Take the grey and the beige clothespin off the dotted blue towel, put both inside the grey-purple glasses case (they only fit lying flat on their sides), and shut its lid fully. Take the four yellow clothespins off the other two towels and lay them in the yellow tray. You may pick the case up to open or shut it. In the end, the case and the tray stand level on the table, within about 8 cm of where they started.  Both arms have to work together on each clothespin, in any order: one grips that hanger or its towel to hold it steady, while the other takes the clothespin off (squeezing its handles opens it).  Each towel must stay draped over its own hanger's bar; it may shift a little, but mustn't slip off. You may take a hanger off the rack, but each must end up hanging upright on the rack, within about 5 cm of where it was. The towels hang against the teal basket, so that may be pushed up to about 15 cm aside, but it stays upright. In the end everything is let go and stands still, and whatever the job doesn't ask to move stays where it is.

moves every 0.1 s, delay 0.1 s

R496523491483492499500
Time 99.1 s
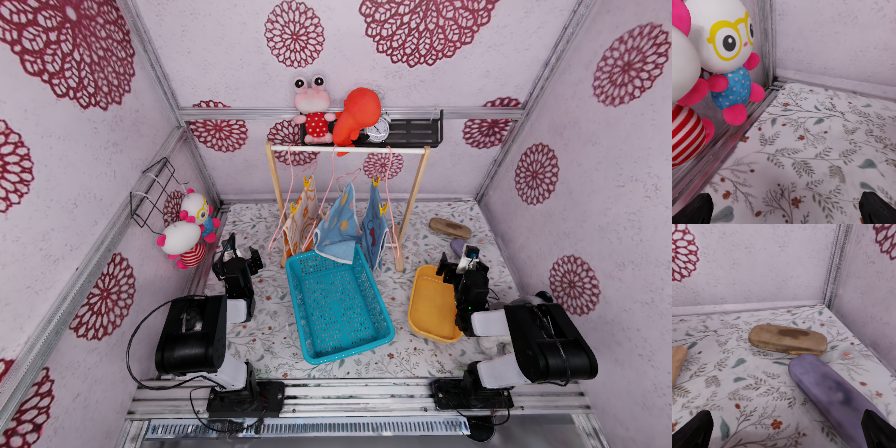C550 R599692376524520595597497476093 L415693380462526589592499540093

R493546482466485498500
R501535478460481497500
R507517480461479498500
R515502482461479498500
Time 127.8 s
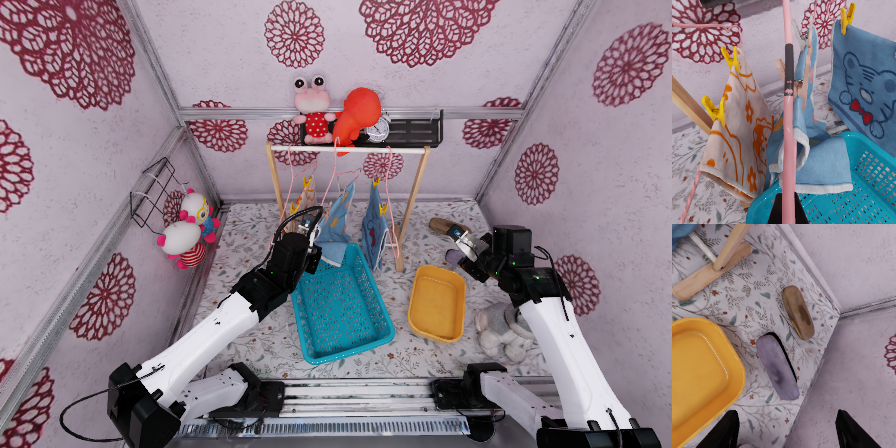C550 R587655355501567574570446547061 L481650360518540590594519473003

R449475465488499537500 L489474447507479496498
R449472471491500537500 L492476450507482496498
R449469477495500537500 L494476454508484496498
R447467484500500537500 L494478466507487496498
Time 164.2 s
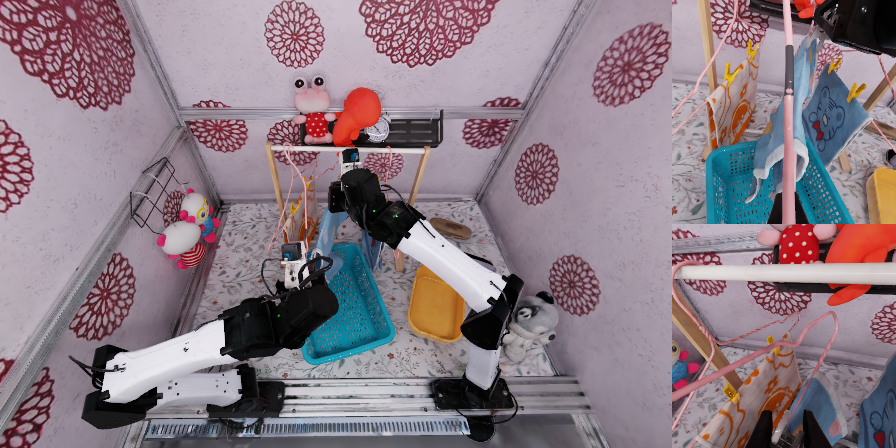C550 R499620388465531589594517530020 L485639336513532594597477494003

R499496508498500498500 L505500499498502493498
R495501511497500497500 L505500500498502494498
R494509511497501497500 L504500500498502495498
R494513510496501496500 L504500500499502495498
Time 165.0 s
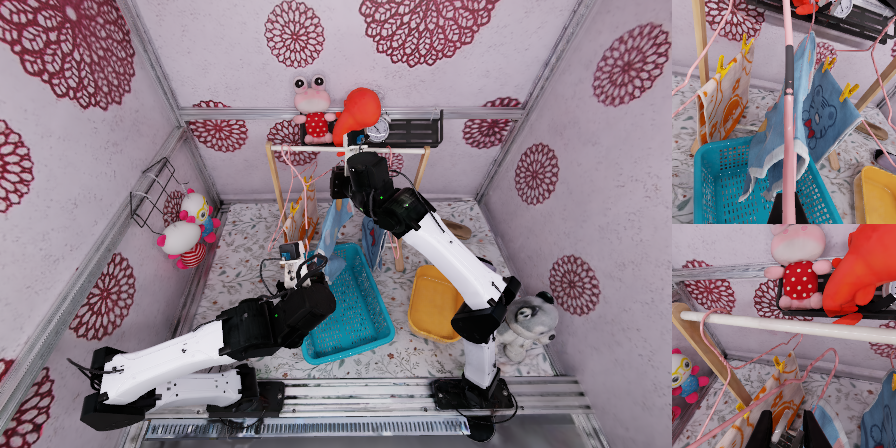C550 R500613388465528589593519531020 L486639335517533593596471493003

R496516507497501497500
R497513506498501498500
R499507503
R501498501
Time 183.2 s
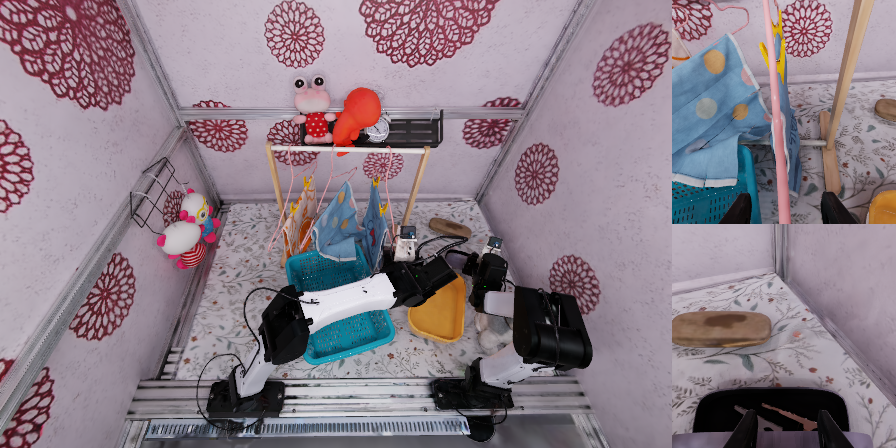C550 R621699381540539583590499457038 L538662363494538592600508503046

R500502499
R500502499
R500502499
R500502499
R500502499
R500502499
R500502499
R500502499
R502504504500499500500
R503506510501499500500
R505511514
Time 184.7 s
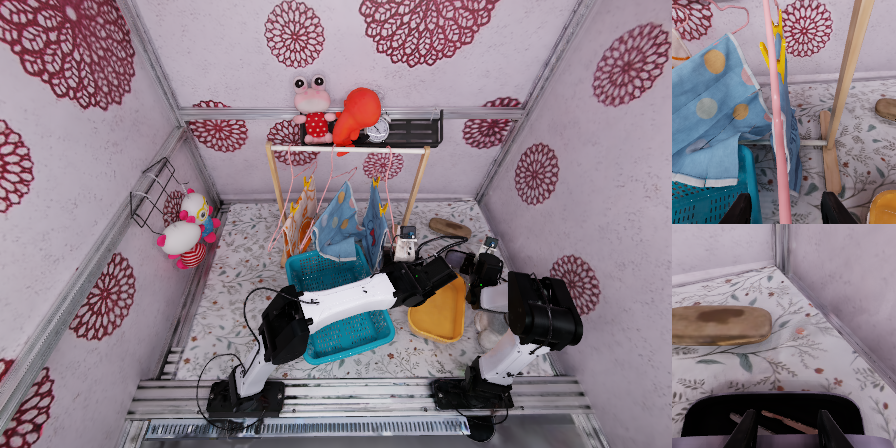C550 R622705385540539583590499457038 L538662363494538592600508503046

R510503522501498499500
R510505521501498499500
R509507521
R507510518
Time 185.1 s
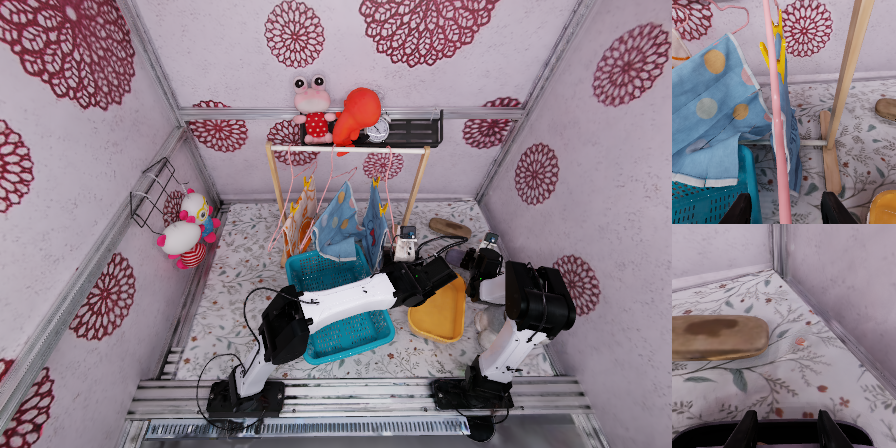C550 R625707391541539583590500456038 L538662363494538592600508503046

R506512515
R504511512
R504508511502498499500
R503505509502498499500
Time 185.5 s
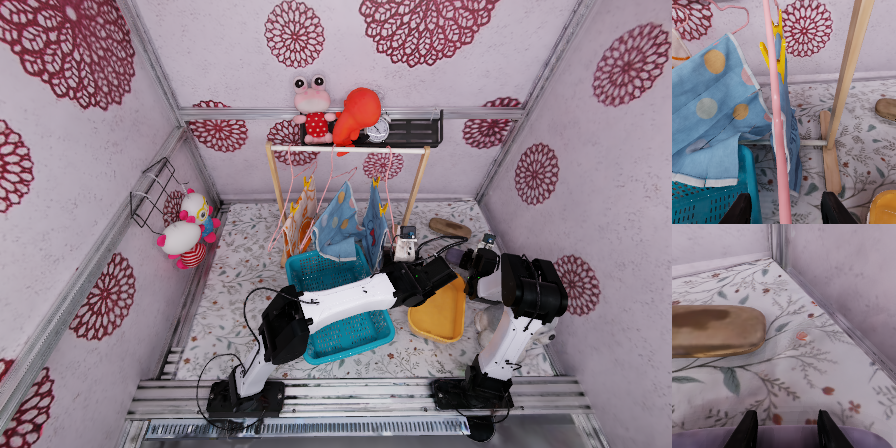C550 R627714394541541581590499456038 L538662363494538592600508503046

R502504509502498499500
R502503507
R501503505
R501503503
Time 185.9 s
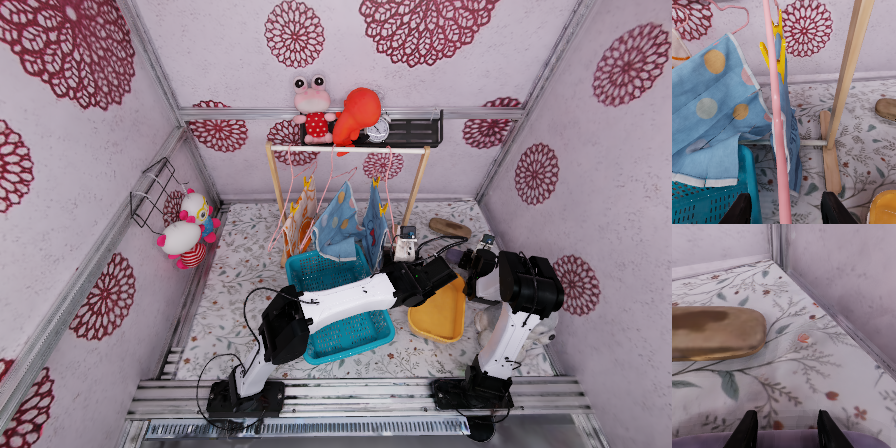C550 R627714395541539583590500456038 L538662363494538592600508503046

R501503503
R501503503
R501503503
R501503503
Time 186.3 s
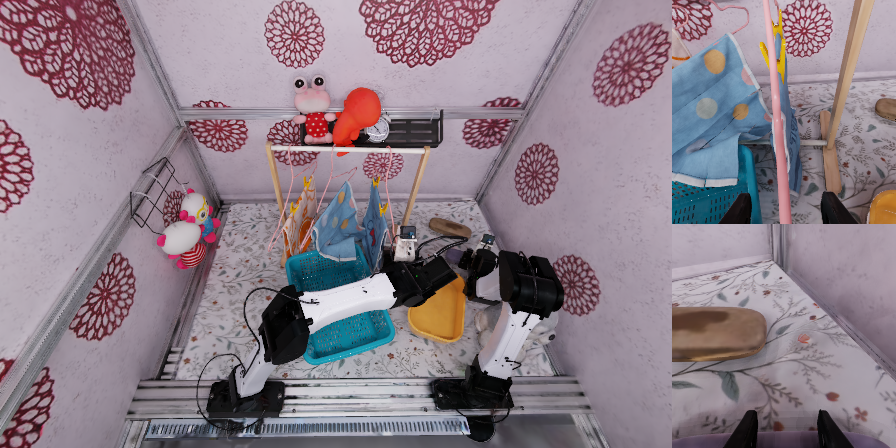C550 R627714395540539583590500456038 L538662363494538592600508503046

R500503502
R500503500
R499503499
R499503499
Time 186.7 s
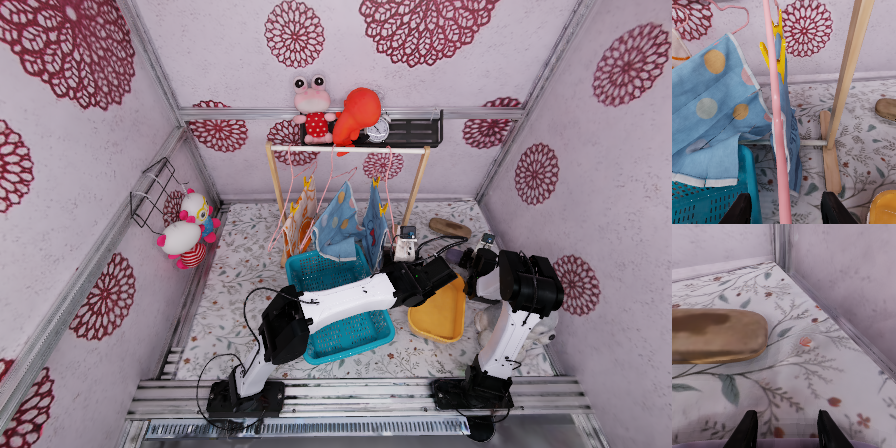C550 R628714396540538583590500457038 L538662363494538592600508503046

R500503499
R500503499
R500503499
R500503499
R500503499
R500503499
R500504499
R500505499
R500505499
R499506498
R499506497
R499506497
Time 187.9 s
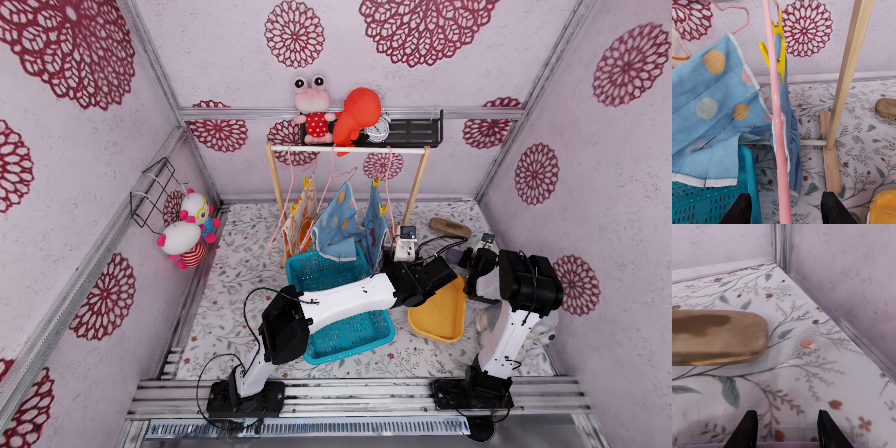C550 R628714397540538584591499457038 L538662363494538592600508503046

R499506497
R499506497
R499506497
R499506497
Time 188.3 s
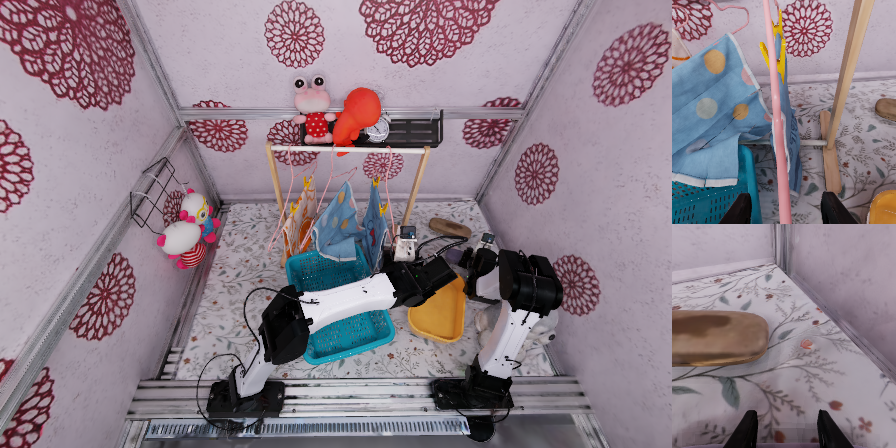C550 R628714397540538584591500457038 L538662363494538592600508503046

R499506497
R499506497
R499505497
R499506497
R499506497
R499505497
R499505497
R499505497 L500500500500500500460
R500505497 L500500500500500500460
R500504498 L500500500500500500475
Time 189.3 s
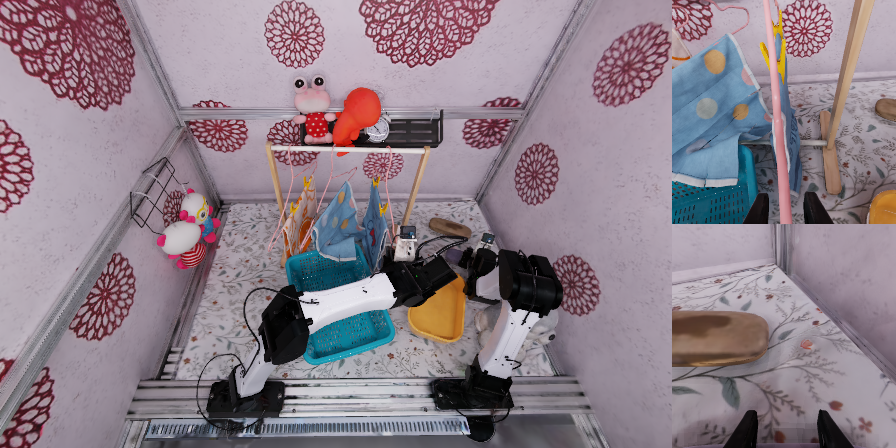C550 R628714397540537584591500458038 L538662363494538592600508503014

R500504498
R499503498
R499503498
R500503498
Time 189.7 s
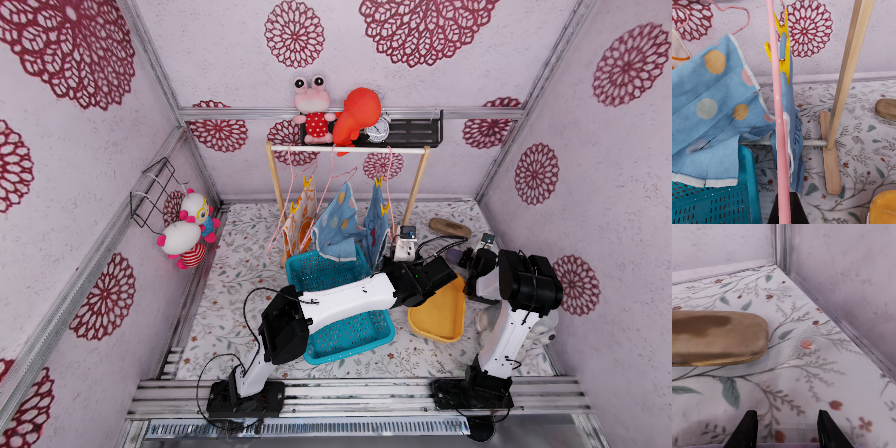C550 R628714397540537584591500458038 L538662363494538592600508503003

R498506490492500502500 L500494499499502501498
R496508482485500504500 L498488499499505503498
R493500473478501507500 L496476499499507502498
R490491467474501509500 L493467500499508501498
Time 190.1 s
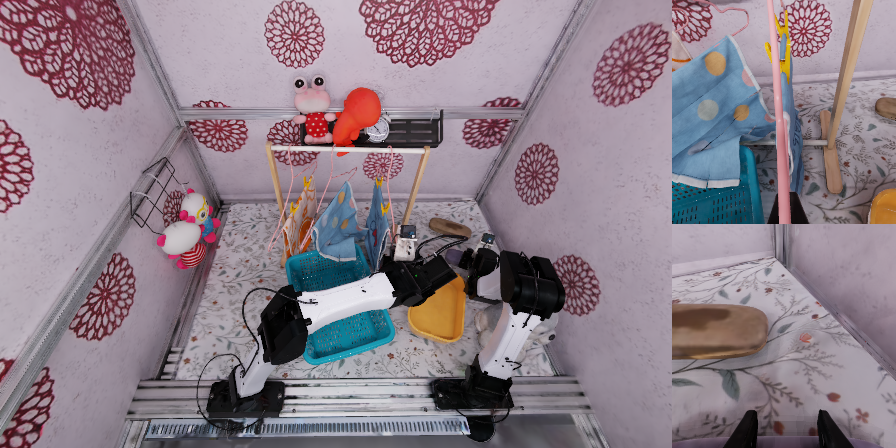C550 R627714394539543581590499457038 L538660363495538592600509502003

R487463473476500509505 L491462498501507499498
R485438483480498509505 L490463496502506498498
R483417495489495507508 L490469485502507499498
R479402502498491506506 L489476476502509500498
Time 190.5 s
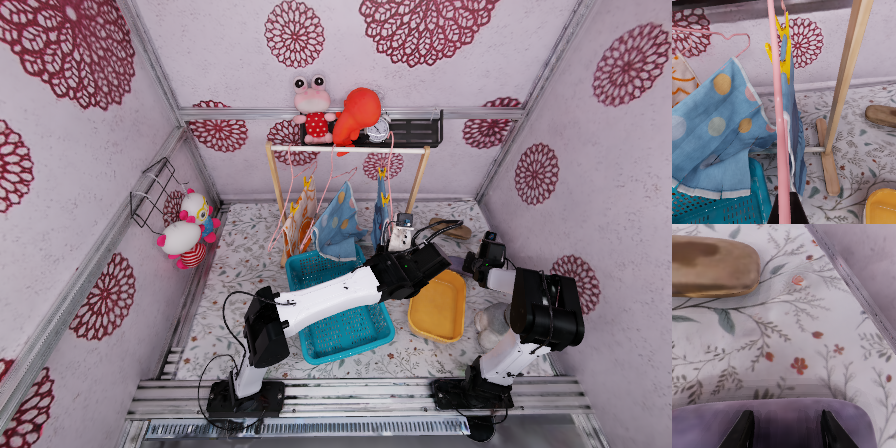C550 R624710384533570563591494459043 L534648362501538593600508496003

R470410495504485504500 L487482465502511501498
R464419487507480503500 L488483458502512500498
R458428475509475502500 L489483452503513499498
R454429471513472502500 L487484451503513499498
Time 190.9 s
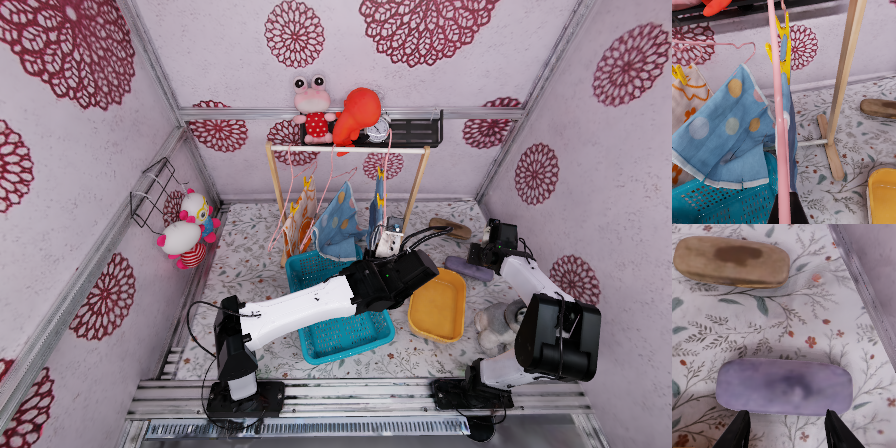C550 R615694377520579557596497471047 L526642352509537592599510487003

R452428468516470501500 L487487454503513499498
R450433465516468501500 L488488457503512499498
R450437464516468501500 L492492467503509499498
R450439463516468502500 L496495474502507499498
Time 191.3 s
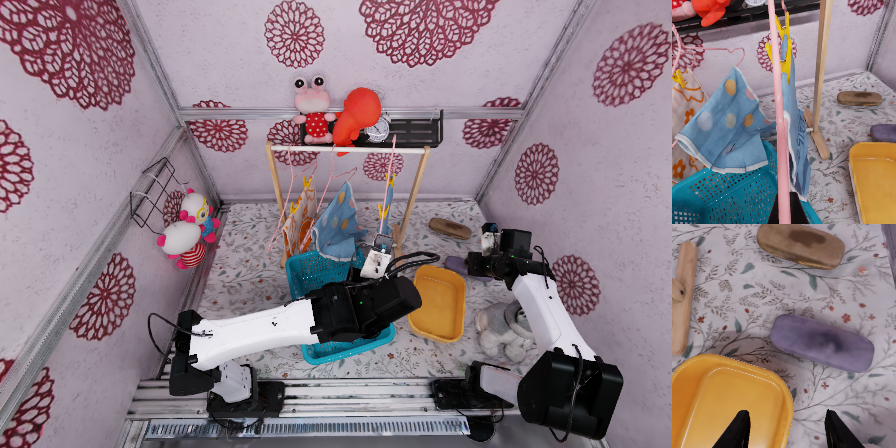C550 R602682362500580561600503496047 L521636336523535591596508473003

R449436464518468502500 L500500486502504501498
R449431466520469503500 L502503494
R450420474526472505500 L503504498
R450413479531475507500 L504503499
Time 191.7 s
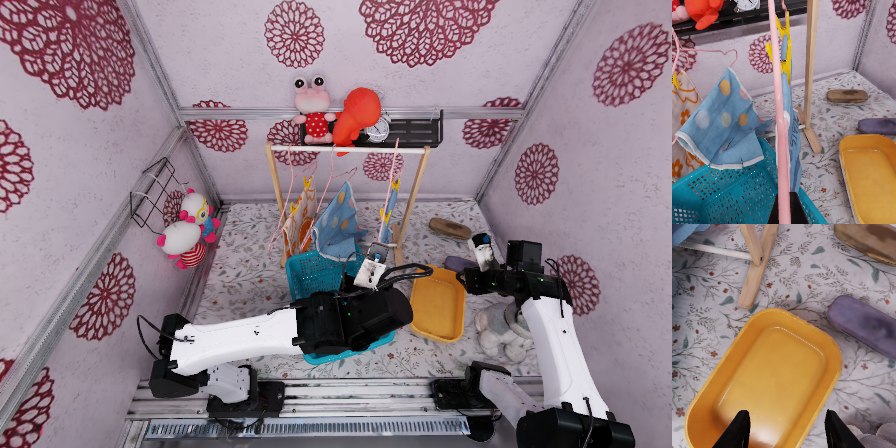C550 R588673347478578558597509524047 L519635332527534590595507469003

R452407488537480510500 L504502499
R454402495541485513500 L504501498
R459397504546492518500 L504501499
R462391510550497523500 L504500499
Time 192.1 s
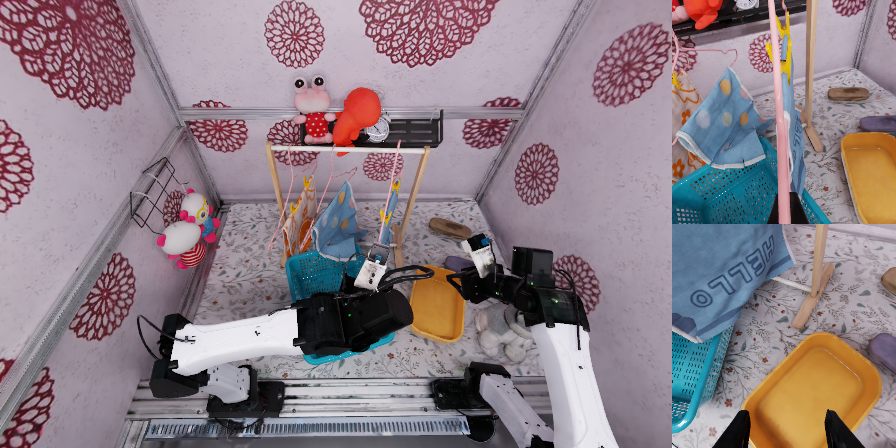C550 R574658340460564565589513543047 L519636331527534590594508468003

R467395513551501526500 L503500500
R472402514549504528500 L503500500
R477409516545508527500 L502501500
R480411517543510527500 L502502501
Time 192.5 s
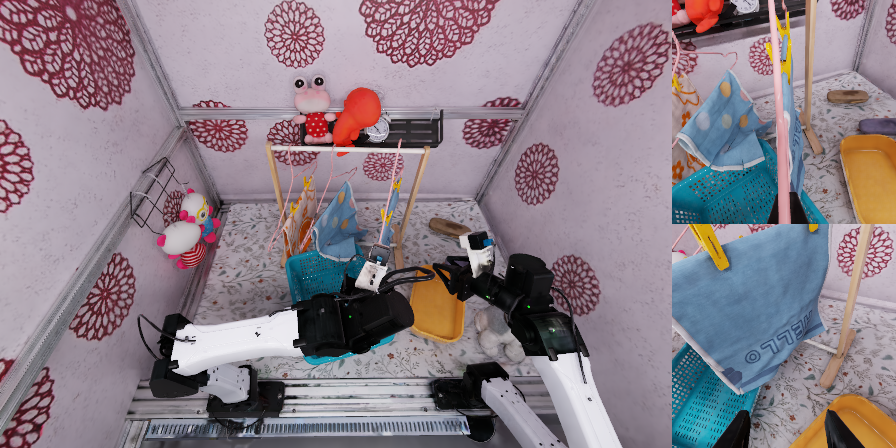C550 R562647342448536577585516550047 L520635331527533590595508469003

R471417514537507524500 L502503501
R463423511532504521500 L502503500
R465429508526502518500 L501503500
R472436506522502516500 L501502500
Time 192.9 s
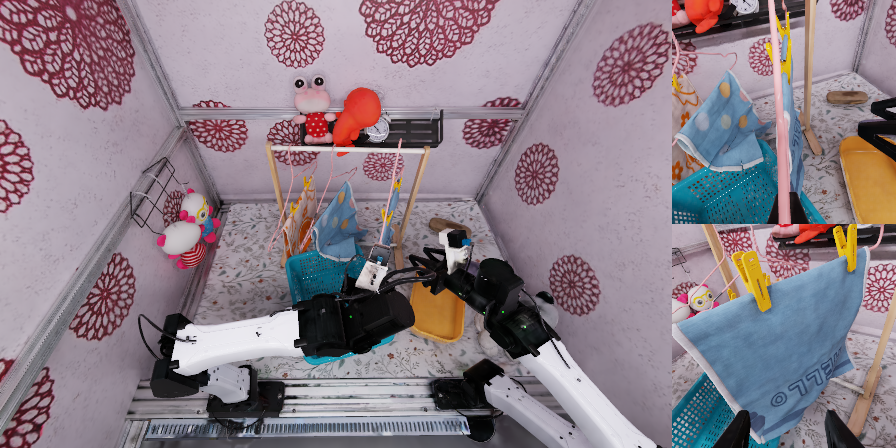C550 R544644346442522578581517556047 L520635331527533590595508469003

R491435503521504517500
R502430499521505518500
R507429496521504518500
R507432495520503517500
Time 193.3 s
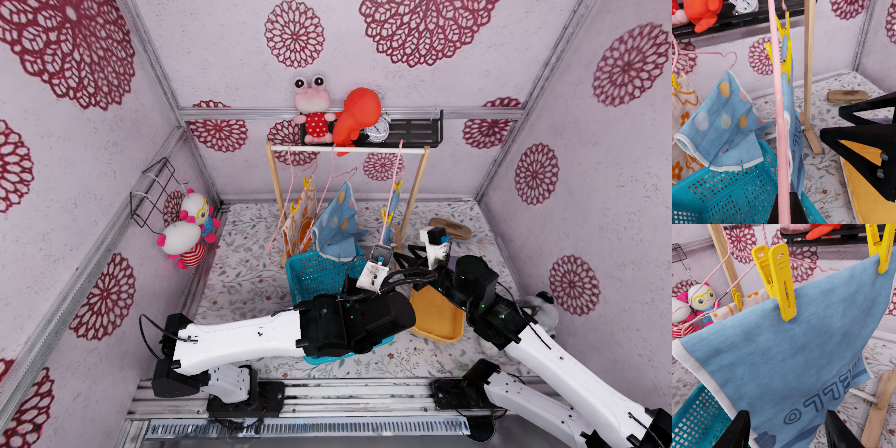C550 R540646349443522579582516554047 L520636331527533590595508469003

R507433494519502517500
R506434493519501517500
R505437493518501516500
R503445495516500513500
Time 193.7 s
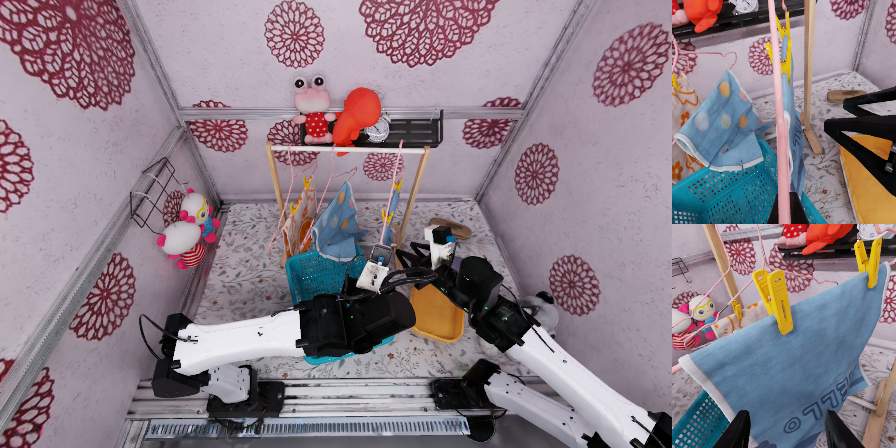C550 R541641349444516581583517553047 L520636331527533590595508469003

R501457498513500510500
R500472500509500507500
R500483500506500504500
R500490500504500502500
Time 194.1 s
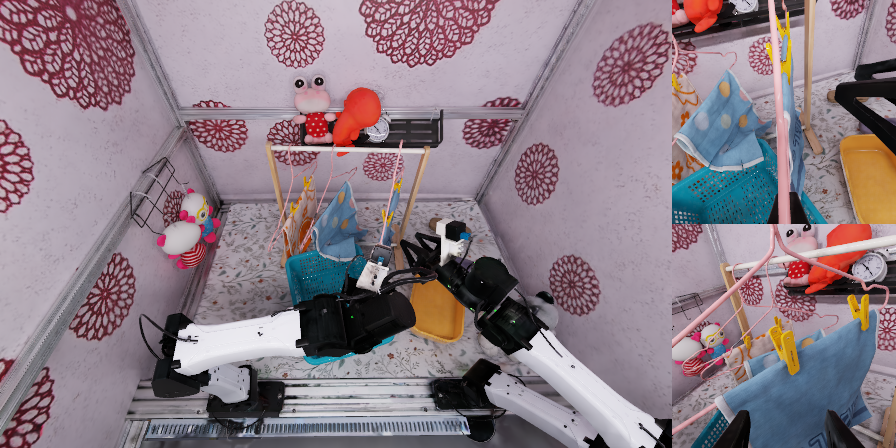C550 R542631348444503583581519555047 L520636331527533590595509469003

R500494500
R500497500
R500500500
hold
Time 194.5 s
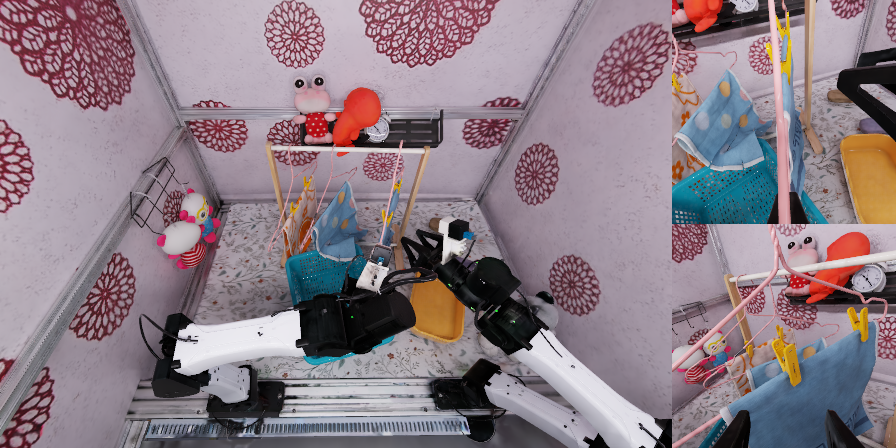C550 R542628348444499583581519555047 L520636331527533590595509469003

hold
R499502500
R499502500
R500502500
R500502500
R500502500
R499502500
R499503509497506497500
R499505518495512494500
R489499525494512493500
R481498528494511492500
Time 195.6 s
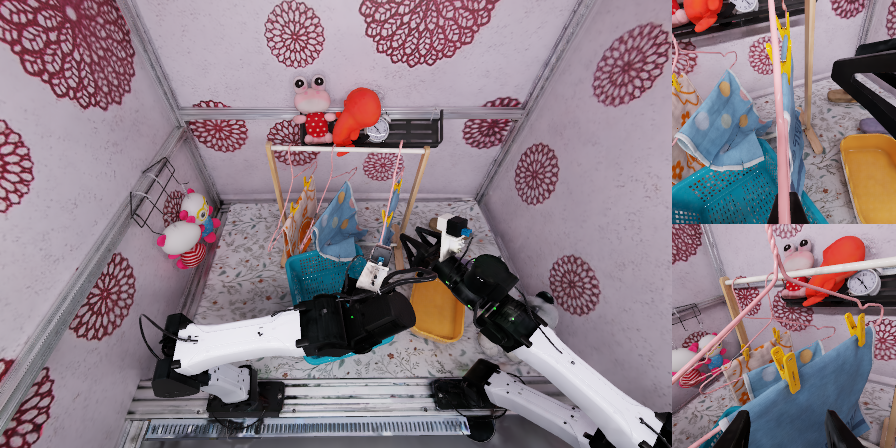C550 R540626350447501585584518552047 L520636331527533590595509469003

R480500528495508494500
R483502526496506495500
R490502524498505498500
R491503524499503499500
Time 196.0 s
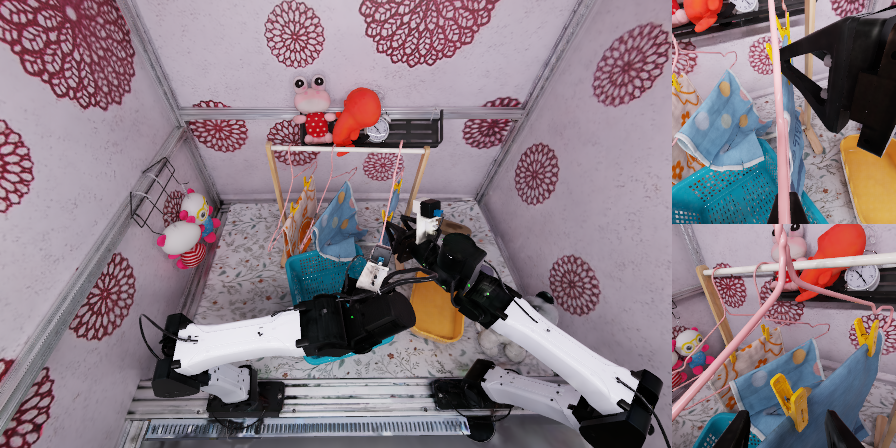C550 R533626359453509588588515545047 L520636331527533590595509469003

R492506523499502499500
R493505522499502499500
R496500515
R498496508
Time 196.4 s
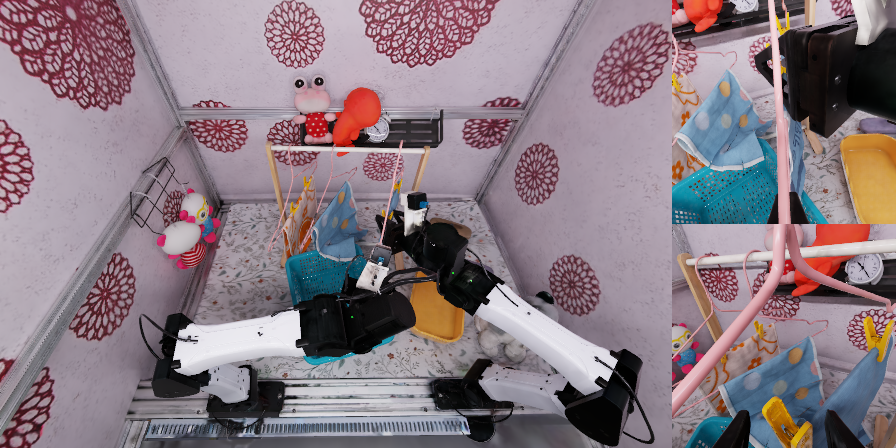C550 R529629366456513589589513543047 L520636331527533590595509469003

R500495503
R501495503
R501496503
R501497503
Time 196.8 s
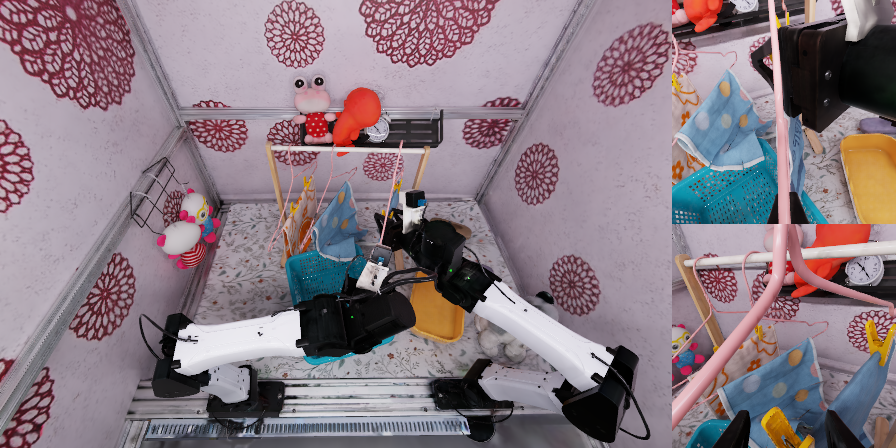C550 R529629366456512589590513542047 L520636331527533590595509469003

R500498502
hold
hold
hold
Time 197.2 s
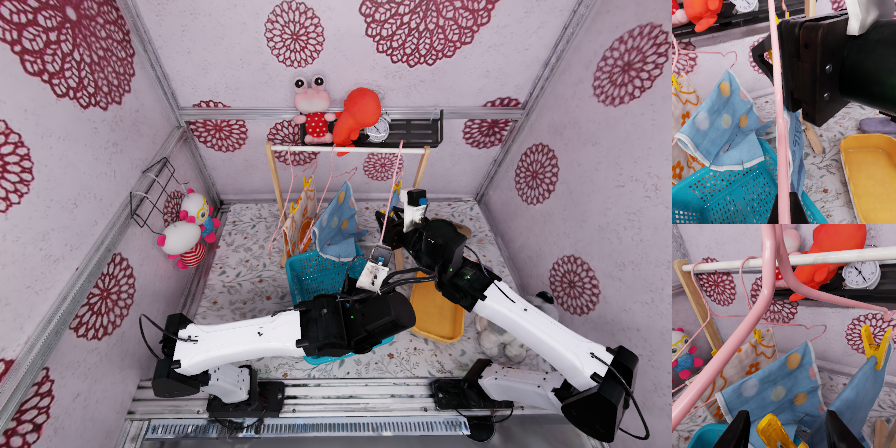C550 R529628367457511589590514542047 L520636331527533590595509469003

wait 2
R504501501499503499495
R508501503498508499495
R509501502498510499492
R509505501496512500493
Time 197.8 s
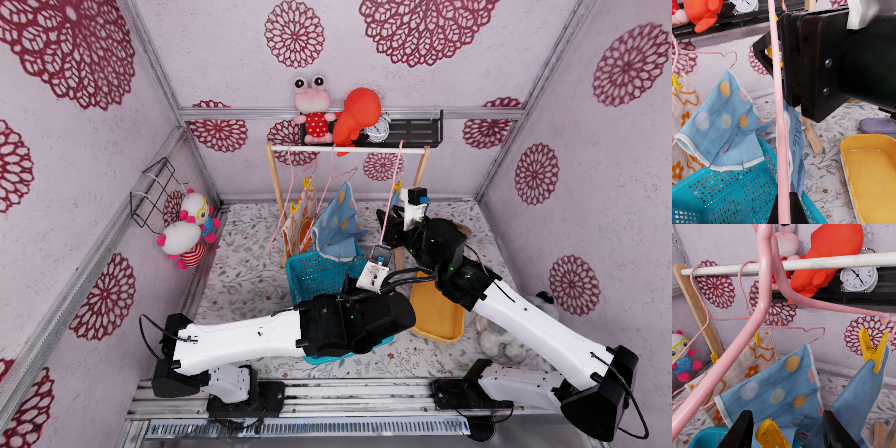C550 R530627368458510590591514540042 L520636331527533590595509469003

R507508498495512500493
R507508498495513501500
R507508498495513501500
R507507498495512501500
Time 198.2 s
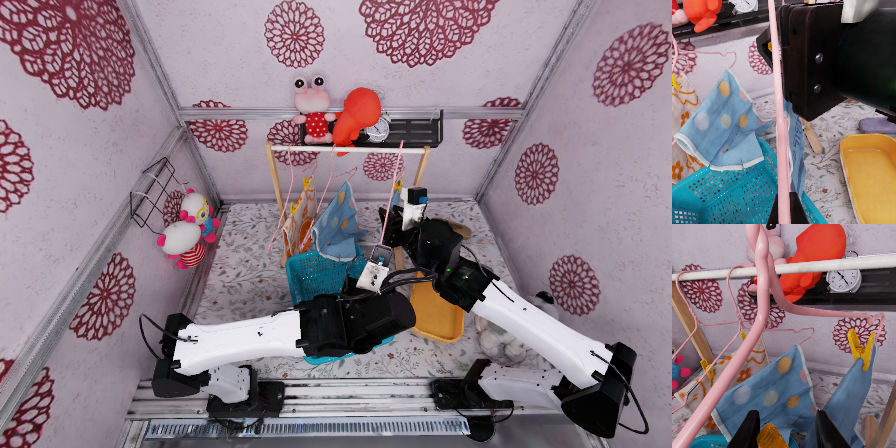C550 R530626367467511594594515531035 L520636331527533590594509468003

R505507498496509501495
R504506498496507500495
R503507498497505500500
R503507499497504500500
